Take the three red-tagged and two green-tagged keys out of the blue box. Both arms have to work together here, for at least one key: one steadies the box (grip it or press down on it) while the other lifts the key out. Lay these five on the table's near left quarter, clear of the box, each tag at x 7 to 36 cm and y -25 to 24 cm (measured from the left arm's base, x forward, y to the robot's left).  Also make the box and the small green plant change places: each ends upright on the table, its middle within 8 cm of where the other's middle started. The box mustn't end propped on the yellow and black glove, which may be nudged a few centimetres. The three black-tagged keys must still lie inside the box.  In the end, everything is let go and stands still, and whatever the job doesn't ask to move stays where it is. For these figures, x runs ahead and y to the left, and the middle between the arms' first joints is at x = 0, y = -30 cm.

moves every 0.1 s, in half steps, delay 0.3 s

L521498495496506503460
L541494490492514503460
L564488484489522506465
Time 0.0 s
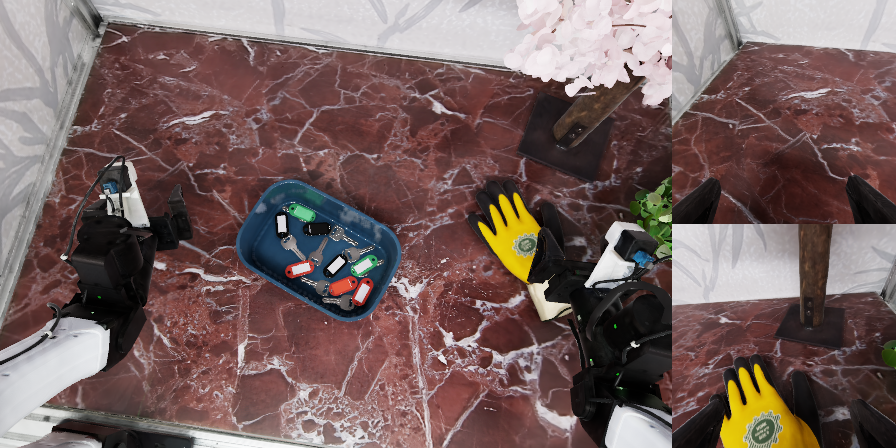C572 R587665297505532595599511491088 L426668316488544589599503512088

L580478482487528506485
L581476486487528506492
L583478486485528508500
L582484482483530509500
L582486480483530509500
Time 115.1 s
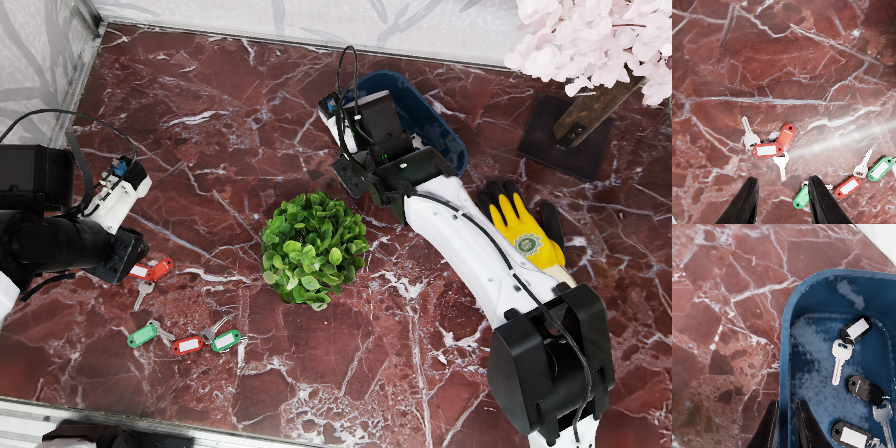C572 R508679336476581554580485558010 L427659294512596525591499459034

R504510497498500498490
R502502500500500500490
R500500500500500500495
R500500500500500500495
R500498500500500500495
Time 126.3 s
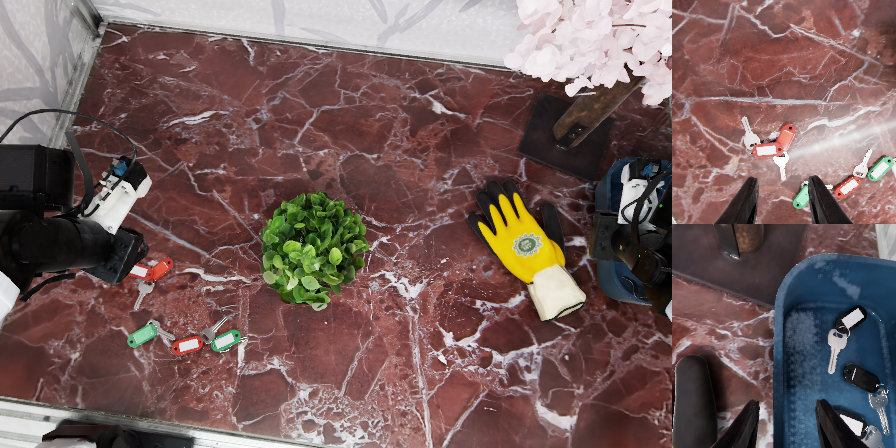C572 R610679305522581555598484485038 L427659294512596525591499459034

R475374498505500503500
R461372480513500506500
R449398457514500510500
R437438432511500517500
R445474441503498518500
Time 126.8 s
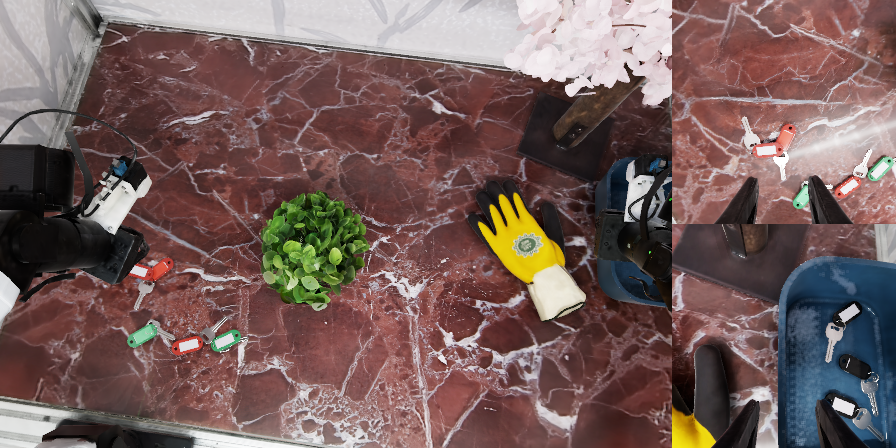C572 R608671304520582553598485486038 L427659294512596525591499459034

R446482447503498518500
R451478459504498516500
R451476459506496513500
R456472464508496513500
R461476471508498511500
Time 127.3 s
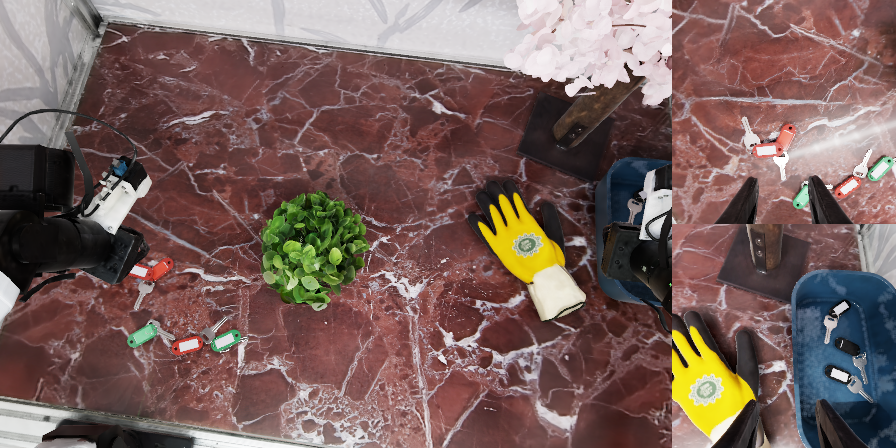C572 R601660294517580558598491484038 L427659294512596525591499459034

R466484477504498512500
R471488484501498510500
R476490485503498508500
R476488485503498508500
R473486484505496507500
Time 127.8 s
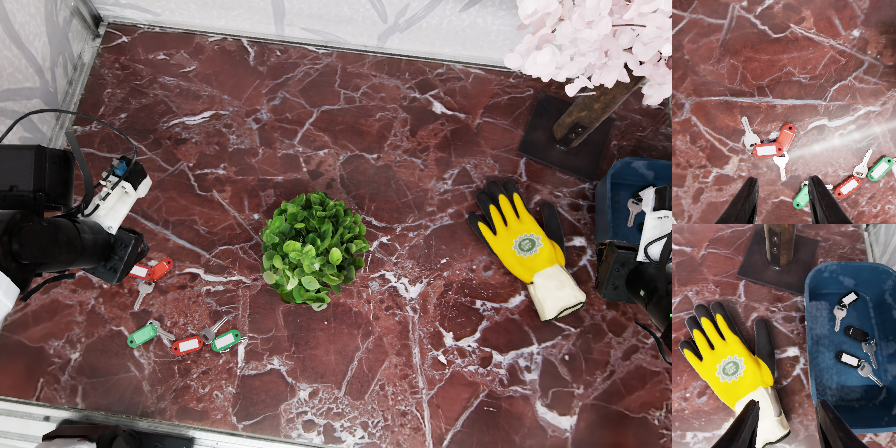C572 R596656288513578561599496484038 L427659294512596525591499459034

R474482486505496507500
R473484484505496507500
R478488489503498506500
R481492493501498506500
R483494494
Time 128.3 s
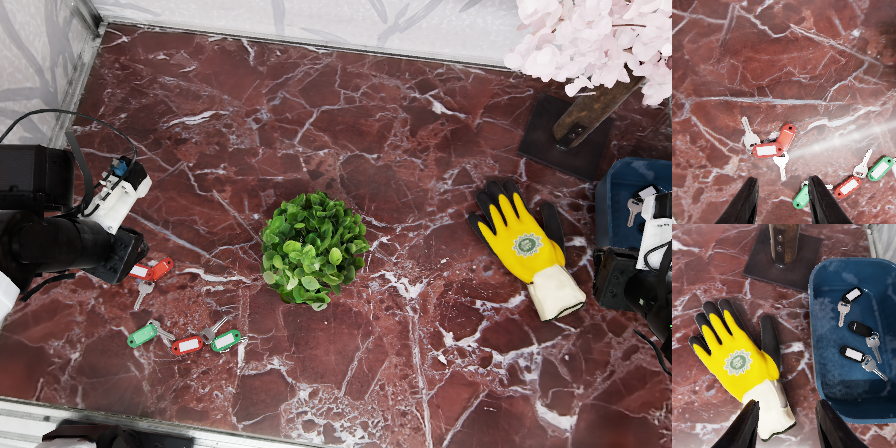C572 R594655286511578562599498484038 L427659294512596525591499459034

R485494496
R485492496
R488492498
R490492497
R494492499
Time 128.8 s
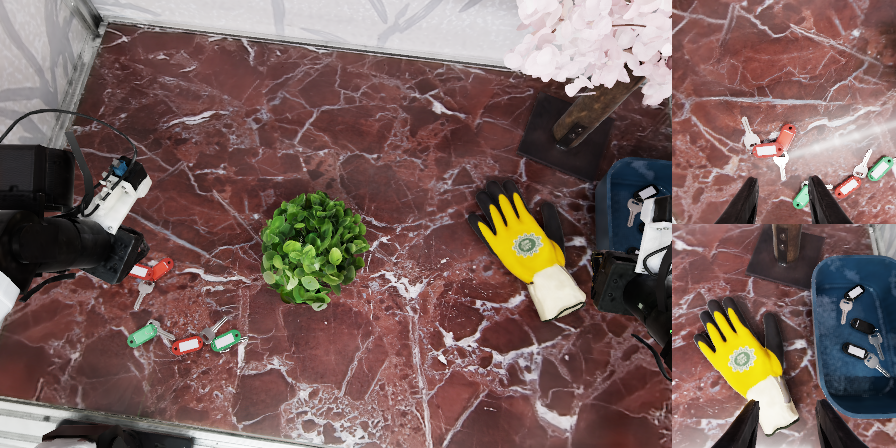C572 R593655285510578562599499484038 L427659294512596525591499459034

R496494501
R498496500
hold
hold
hold
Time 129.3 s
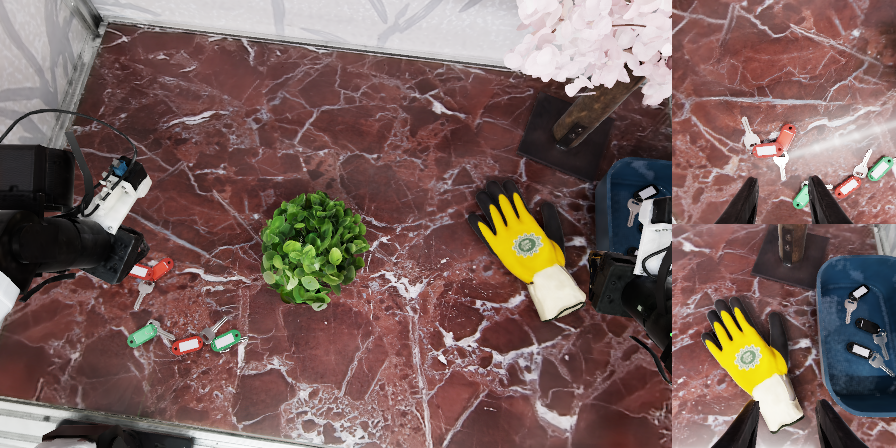C572 R592654285509578562599501485038 L427659294512596525591499459034

hold
hold
hold
hold
hold
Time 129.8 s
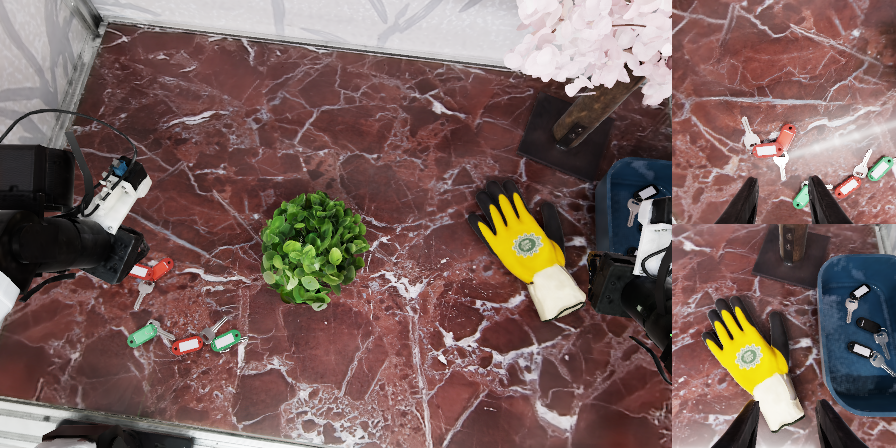C572 R591654284508578562599501485038 L427659294512596525591499459034

hold
hold
hold
hold
hold
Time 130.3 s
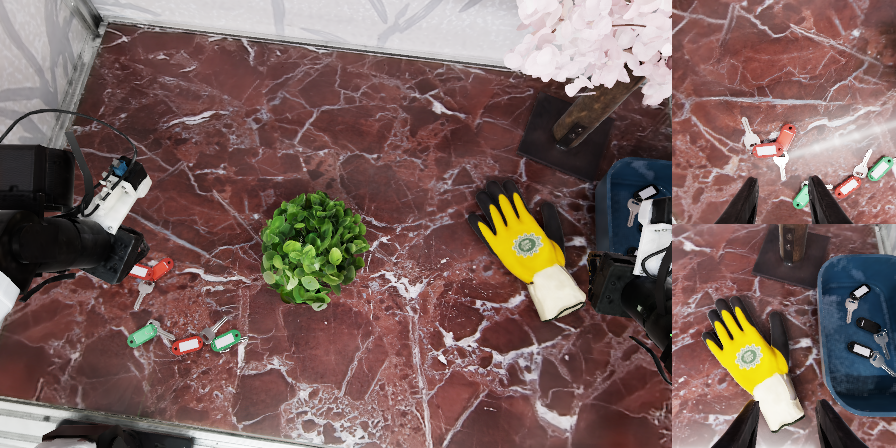C572 R591654284508578562599501485038 L427659294512596525591499459034

done
